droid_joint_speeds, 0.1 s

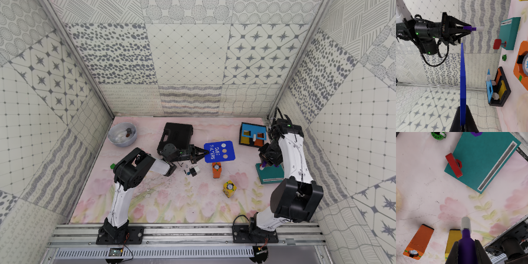R joints -14 90 87 -87 -1 40, 262 -368 185, 1 2 -100, -81 -58 -1, 20. L joints -35 127 60 79 52 83, 334 -93 165, 3 -99 15, 4 -15 -99, 3. Camera -106 -40 878, 63 -1 -78, -1 -100 1

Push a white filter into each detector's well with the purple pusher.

[-0.34, 0.35, 0.29, 0.07, -0.01, -0.73, 0.94, 0.00, 0.25, 0.49, -0.13, -0.26, -0.03, 1.00]
